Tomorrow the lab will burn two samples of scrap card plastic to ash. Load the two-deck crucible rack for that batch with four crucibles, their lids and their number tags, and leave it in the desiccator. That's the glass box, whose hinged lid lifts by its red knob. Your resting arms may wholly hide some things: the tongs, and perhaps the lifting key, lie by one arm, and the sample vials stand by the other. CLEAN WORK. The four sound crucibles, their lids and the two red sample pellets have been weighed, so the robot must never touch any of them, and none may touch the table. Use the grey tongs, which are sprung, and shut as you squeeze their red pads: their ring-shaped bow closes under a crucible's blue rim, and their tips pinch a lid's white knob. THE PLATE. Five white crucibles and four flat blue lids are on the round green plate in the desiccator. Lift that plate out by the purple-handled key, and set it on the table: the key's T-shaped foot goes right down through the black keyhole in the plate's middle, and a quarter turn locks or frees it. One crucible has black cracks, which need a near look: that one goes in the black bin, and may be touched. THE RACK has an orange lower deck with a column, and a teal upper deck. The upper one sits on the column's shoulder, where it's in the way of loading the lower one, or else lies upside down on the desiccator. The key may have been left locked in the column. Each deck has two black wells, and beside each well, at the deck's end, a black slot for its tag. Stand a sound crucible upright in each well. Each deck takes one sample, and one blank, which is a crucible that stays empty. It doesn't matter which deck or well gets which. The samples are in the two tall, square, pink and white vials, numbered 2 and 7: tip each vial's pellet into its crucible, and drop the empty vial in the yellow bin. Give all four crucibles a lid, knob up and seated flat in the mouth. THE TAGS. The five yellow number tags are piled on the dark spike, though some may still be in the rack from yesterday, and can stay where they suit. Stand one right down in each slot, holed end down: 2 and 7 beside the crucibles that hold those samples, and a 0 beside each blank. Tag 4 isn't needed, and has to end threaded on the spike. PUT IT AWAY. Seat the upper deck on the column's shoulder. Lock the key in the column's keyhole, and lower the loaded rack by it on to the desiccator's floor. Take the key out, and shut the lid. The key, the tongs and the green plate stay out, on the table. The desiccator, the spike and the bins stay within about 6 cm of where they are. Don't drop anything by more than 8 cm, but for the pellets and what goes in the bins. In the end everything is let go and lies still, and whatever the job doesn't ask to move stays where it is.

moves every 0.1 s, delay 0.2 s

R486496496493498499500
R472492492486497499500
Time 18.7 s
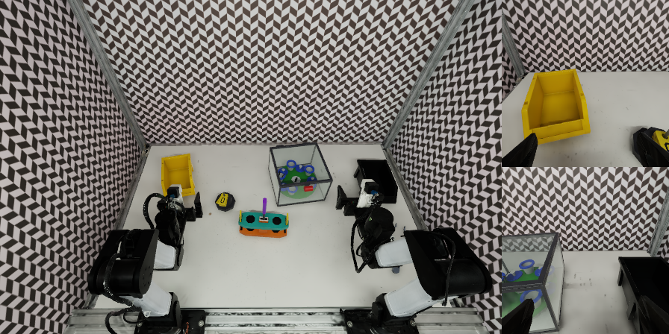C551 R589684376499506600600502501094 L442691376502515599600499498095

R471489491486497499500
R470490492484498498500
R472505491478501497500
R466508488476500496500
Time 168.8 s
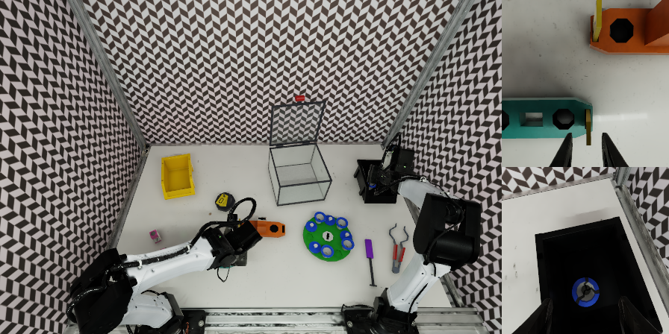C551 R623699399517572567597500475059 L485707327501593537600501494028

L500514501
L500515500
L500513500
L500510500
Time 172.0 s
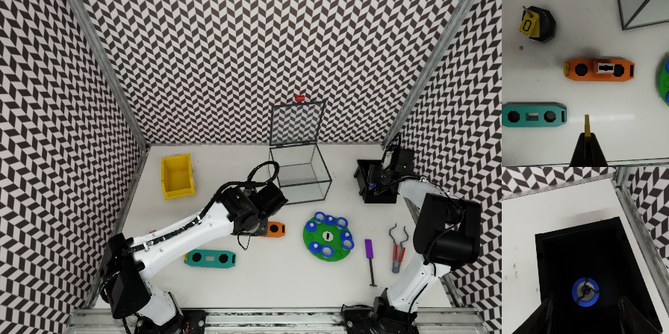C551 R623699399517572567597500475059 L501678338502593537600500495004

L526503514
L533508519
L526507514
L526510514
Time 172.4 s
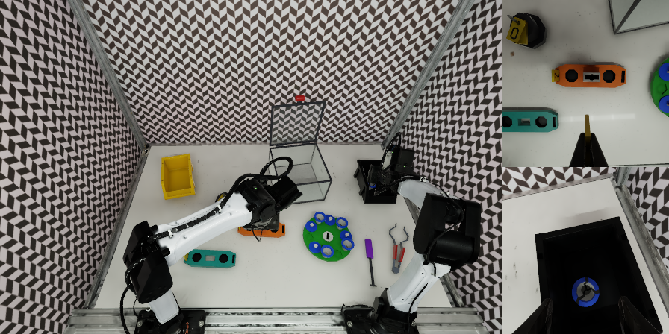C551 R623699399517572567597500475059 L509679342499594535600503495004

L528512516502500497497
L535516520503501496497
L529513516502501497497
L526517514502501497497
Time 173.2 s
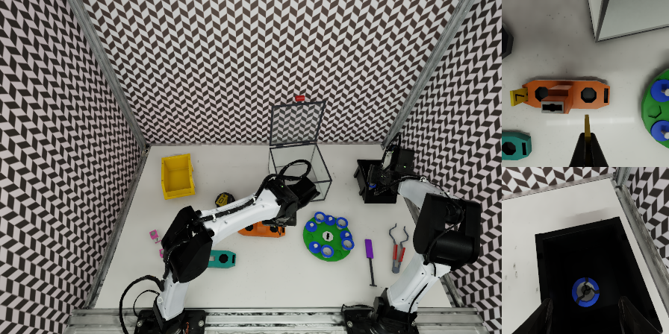C551 R623699399517572567597500475059 L522693351498594534600504495004

L517513508503501496497
L515512507503501496497
L512514505502501497497
L509517503
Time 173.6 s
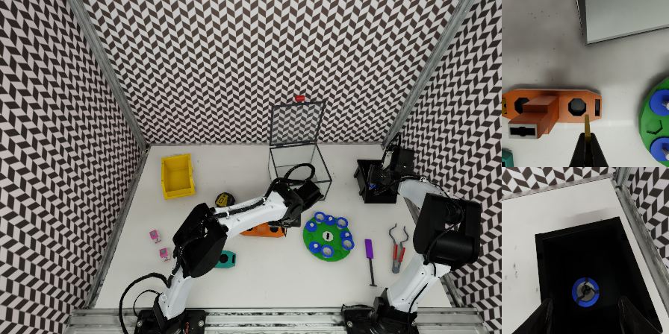C551 R623699399517572567597500475059 L527700353499594535600503495004

L507516502
L506514501
L505513501
L505513501
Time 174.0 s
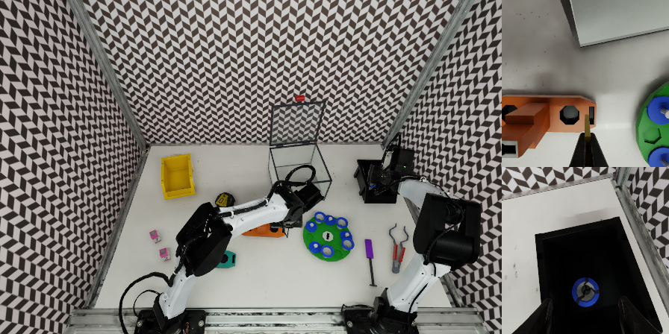C551 R623699399517572567597500475059 L528704355500593536600502495004

L505513501
L504511500
L503508499
L503505499
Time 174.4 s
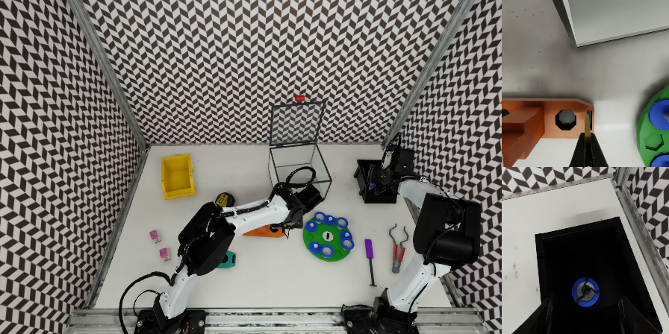C551 R623699399517572567597500475059 L529706355501593536600501495004

L503504499
L502504499
L502504499
L502504499
L501503498
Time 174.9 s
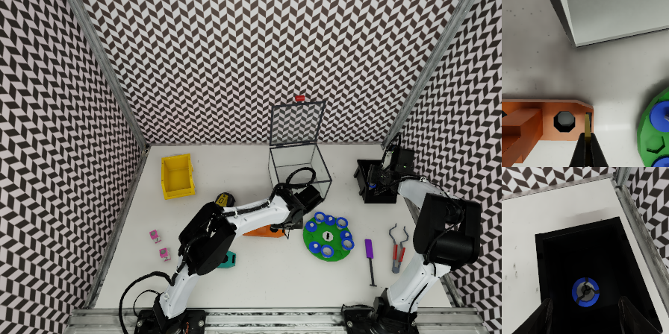C551 R623699399517572567597500475059 L530707355501593537600501495004

L501502499
hold
hold
hold
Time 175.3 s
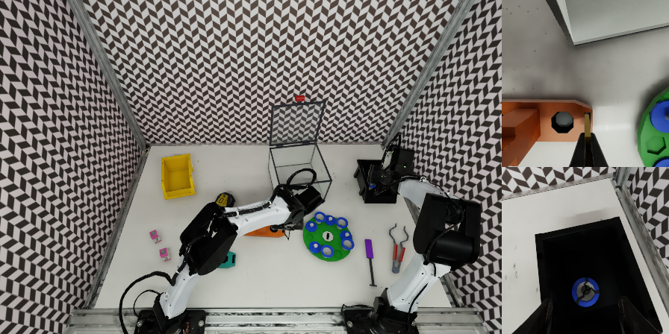C551 R623699399517572567597500475059 L530708355501593536600501494004

L499501499
L498503497
L498504497
L499502498
L502499500
L502499501
L501500500
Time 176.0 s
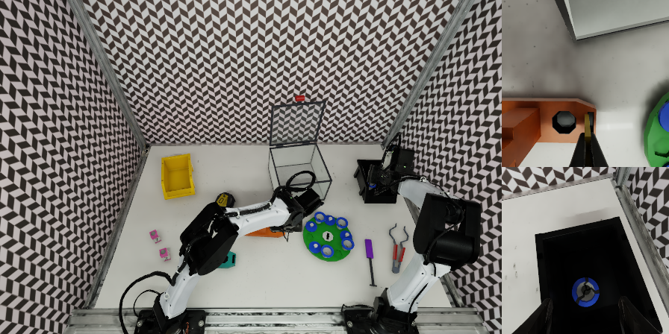C551 R623699399517572567597500475059 L529710354500593536600502494004

L500501500
L501501499
L501502499
L501502500
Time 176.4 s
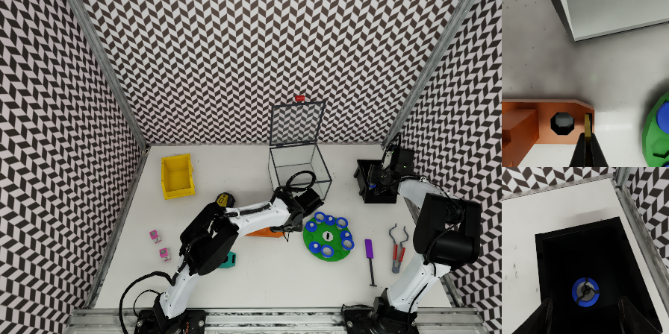C551 R623699399517572567597500475059 L530710354501593536600502494004

L502503500
L503503500
L503504500
L504504499
L503505499
L502505499
L500505499
L499503500
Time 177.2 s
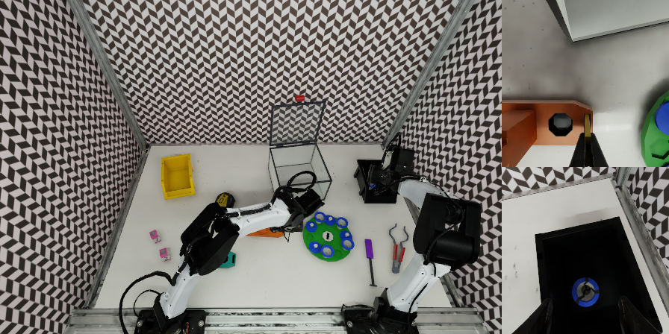C551 R623699399517572567597500475059 L530711354501593537600502494004

L499502500
hold
hold
L500502500
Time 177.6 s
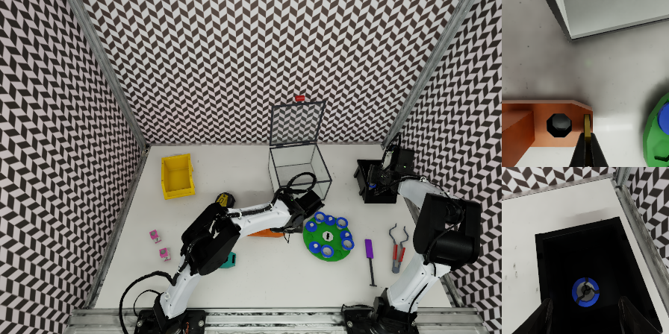C551 R623699399517572567597500475059 L530712354501593537600502493004

L500504500
L500503500
L500503500
hold
hold
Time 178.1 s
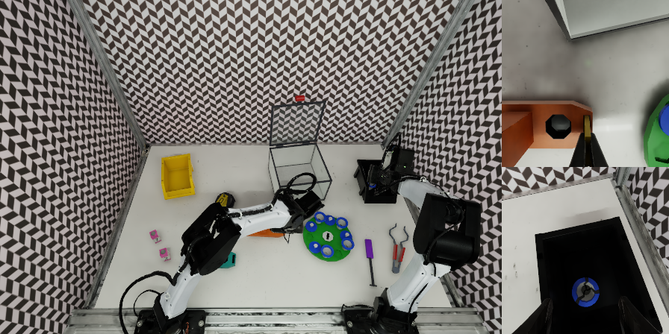C551 R623699399517572567597500475059 L530712354501593537600502493004

hold
L499501500499500500517
L499501500499500500517
L499501500500500500513
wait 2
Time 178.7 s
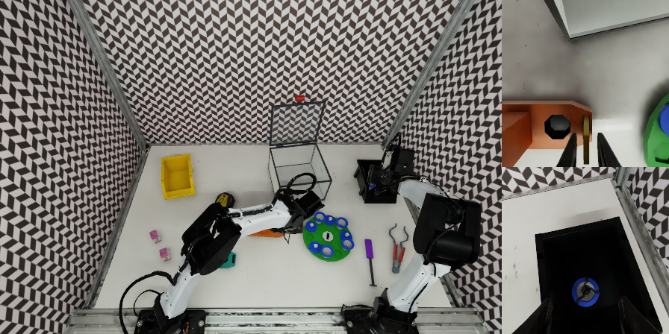C551 R623699399517572567597500475059 L530712354501593536600501493020

hold
L501484501
L501469501
L498447502502501499500
L497429504505501498500
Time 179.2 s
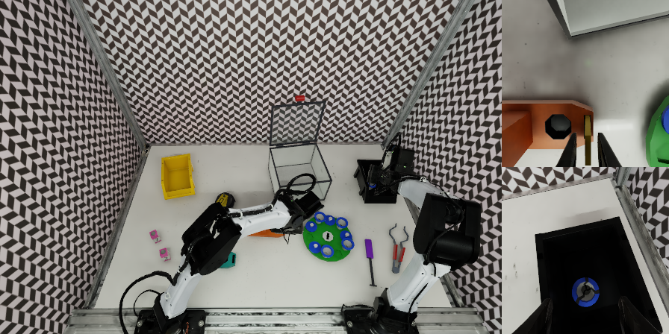C551 R623699399517572567597500475059 L530712354500593536600502493020

L485419505508503498509
L475411508511504497509
L476429507510503498510
L465439514514504497506
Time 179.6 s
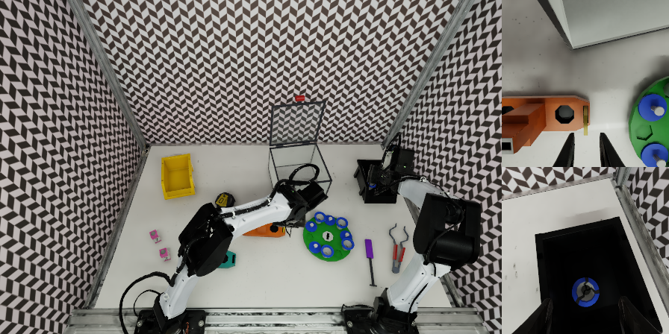C551 R623699399517572567597500475059 L530699354502593537600501492026

L455450519516505498500
L447462520517506498506
L451465524519506496506
L459470525520507495500
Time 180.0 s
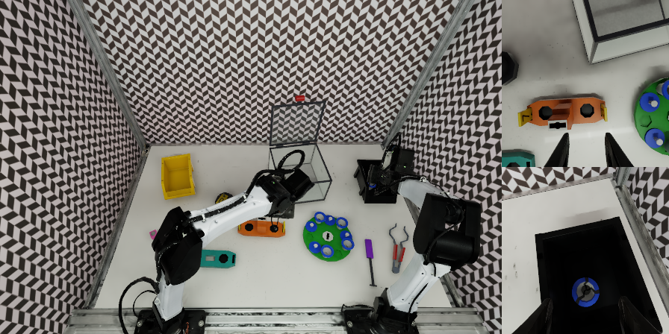C551 R623699399517572567597500475059 L518685357505589545599501488035

L478476520517506496500
L480481520517506495505
L478485521518506494505
L468488521518506494500
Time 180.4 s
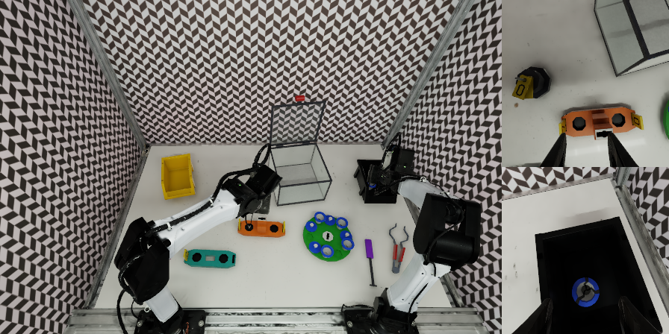C551 R623699399517572567597500475059 L504683362508583555599501484040

L478481520516505494500
L483481522518507493500
L484486521518508492500
L476495520518508493500
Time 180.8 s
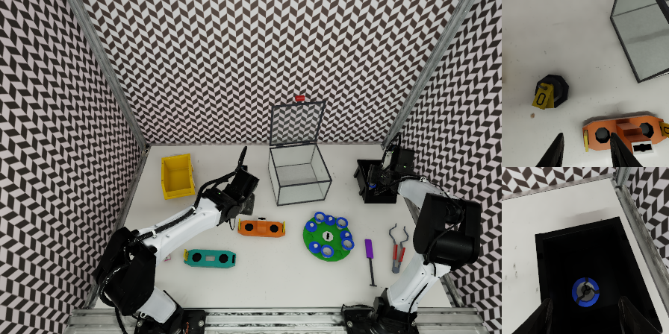C551 R623699399517572567597500475059 L492687366509578561598502482044

L483488519516506493500
L489487520518507493500
L489489521520508492500
L484495520520508493500
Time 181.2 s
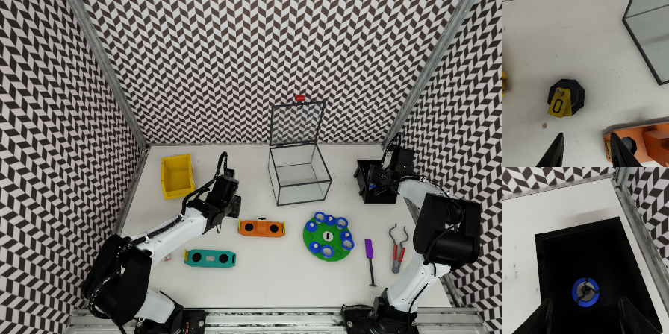C551 R623699399517572567597500475059 L482693369513574566598502479044

L486490519518506494500
L497485520519507494500
L503484519519507494500
L502491516516507495500
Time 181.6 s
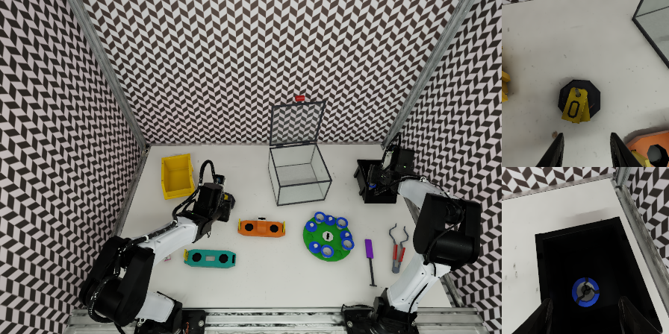C551 R623699399517572567597500475059 L475700372517568571597501476044

L500495514513505496500
L501492513513504496500
L503489512512504496500
L502488512512504496500
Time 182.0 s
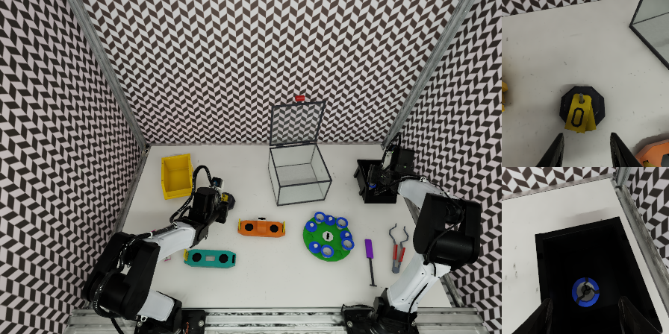C551 R623699399517572567597500475059 L473703373522562575596500472044

L501488512511503497500
L501489510510503497500
L501490509510503497500
L502488509509502498500
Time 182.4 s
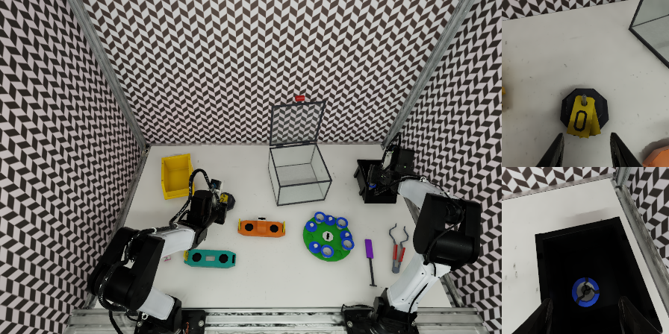C551 R623699399517572567597500475059 L472705375524559578596500471044

L502486508508502498500
L504484508508502498500
L503484507507502498500
L503485507506502498500
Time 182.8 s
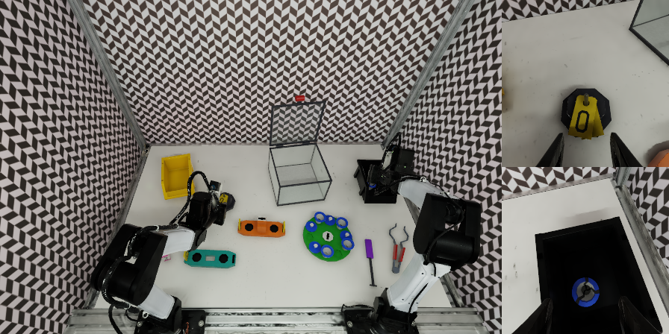C551 R623699399517572567597500475059 L472706375525557579595500470044

L503486506506501498500
L502487505505501498500
L502489504504501499500
L501492503503501499500
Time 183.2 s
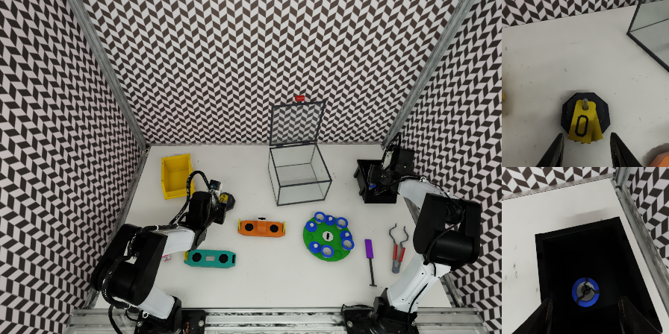C551 R623699399517572567597500475059 L472705376526554580595500469044

L500494502
L500494502
L500496501
L500497500
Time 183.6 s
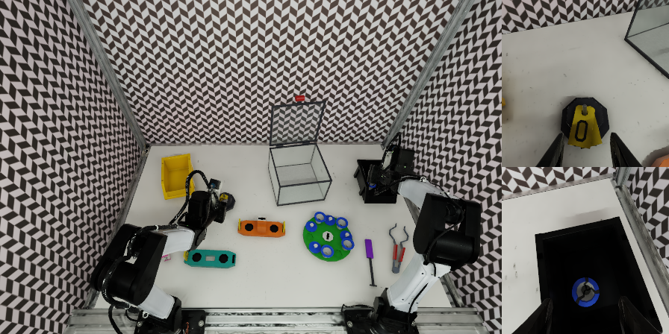C551 R623699399517572567597500475059 L473704377527552581595500468044

L500498500
hold
hold
hold
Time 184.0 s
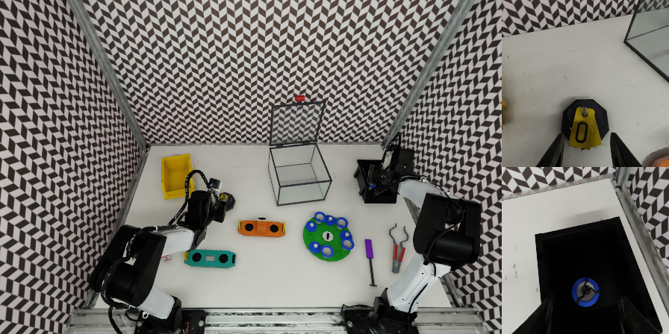C551 R623699399517572567597500475059 L473703377527551581595500468044

hold
L499505502502505499500
L498509505503509499500
L499511504503509499500
L502517502502511500496
L505516500502511499500
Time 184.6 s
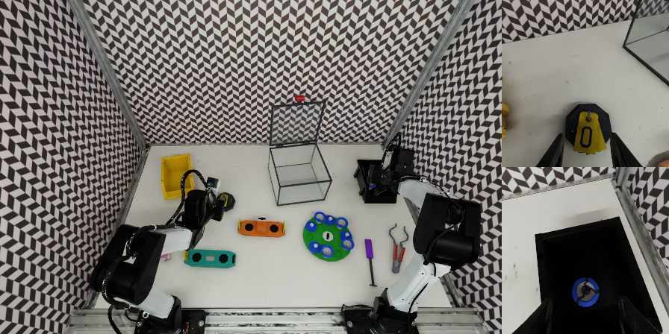C551 R623699399517572567597500475059 L471702379530548582594500466044

L503516501502511499500
L504514500501509499500
L505514498500507499500
L505515497500505500500
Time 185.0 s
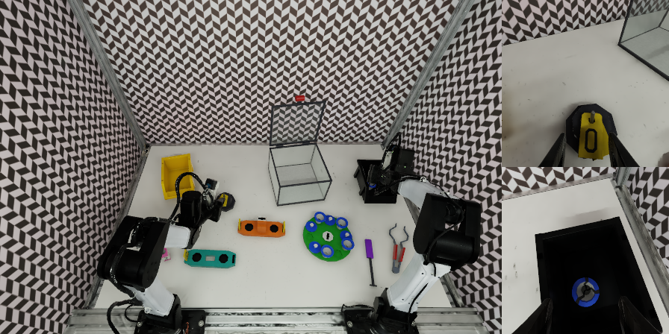C551 R623699399517572567597500475059 L471705380538546581591500458040

L503517497499504500500
L502516496498502500500
L501513497
L501511497
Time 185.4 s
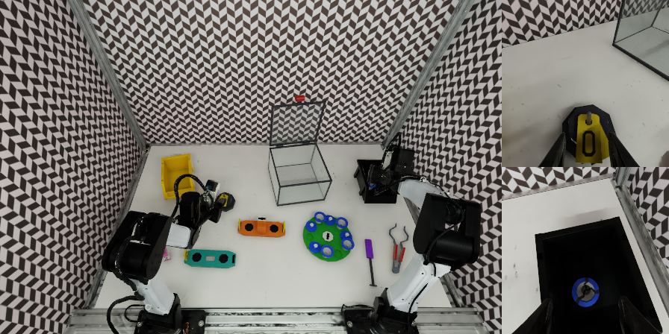C551 R623699399517572567597500475059 L472706380542544580589500454040

L501511497497501500500
L501513496497501500500
L501513496496501501500
L500512496497501501500
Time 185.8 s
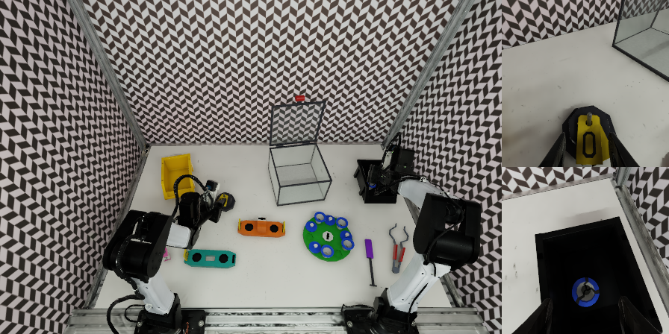C551 R623699399517572567597500475059 L472706380542543580588500453040

L500507497
L500505498
L500502499
hold
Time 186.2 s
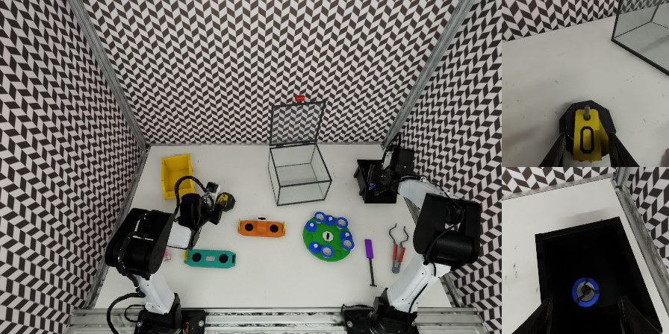C551 R623699399517572567597500475059 L472709379542545579588500453040

hold
hold
L499501500
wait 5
L500501500499500500482
L500501500500500500482
L500501500500500500490
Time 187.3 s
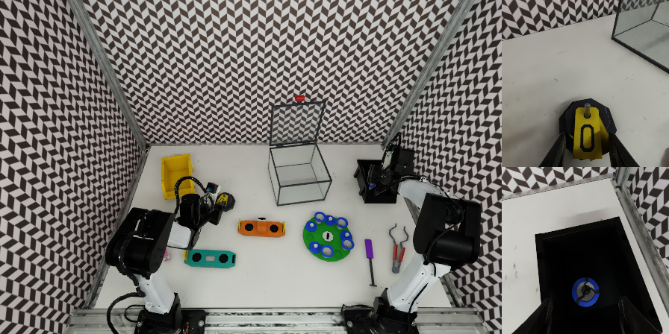C551 R623699399517572567597500475059 L472709379542545578588500452036

hold
hold
hold
L500490500
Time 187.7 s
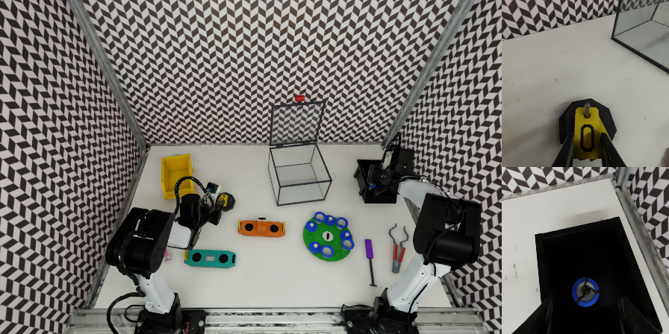C551 R623699399517572567597500475059 L472710379543545578588500452025

L500480500
L500470500
L500460502
L501463502498503505500
L501470501494506510500
L501480498490509515500
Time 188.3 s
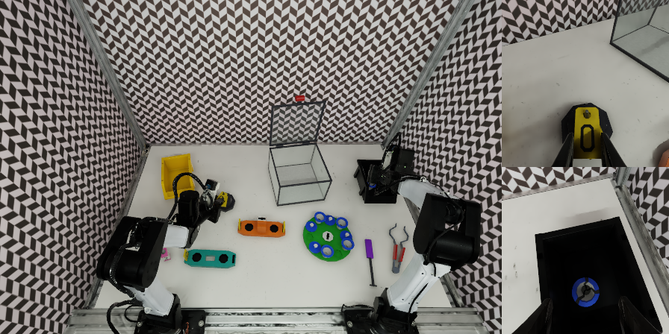C551 R623699399517572567597500475059 L472703379542546578588500452025

L501488493488511519500
L501493487486513521500
L502494483485514522500
L501492481486513522500
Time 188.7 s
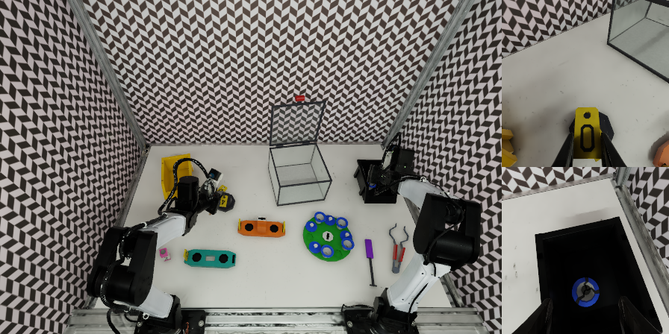C551 R623699399517572567597500475059 L472696381542556571583508445025

L502490480487513522500
L503491477487513523500
L502491477487513523500
L501493475486513523500
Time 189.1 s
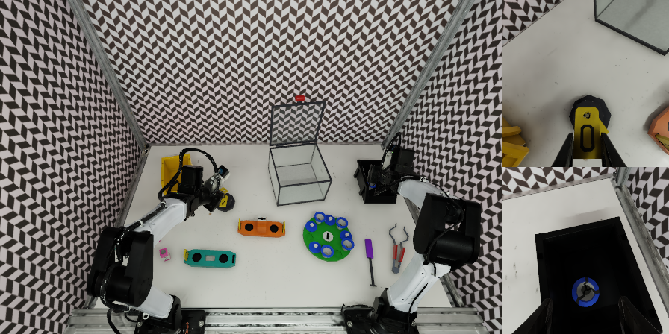C551 R623699399517572567597500475059 L473694378537572558573516433025

L500497473485513524500
L500500469484513524500
L500500467484513524500
L500498465485512524500
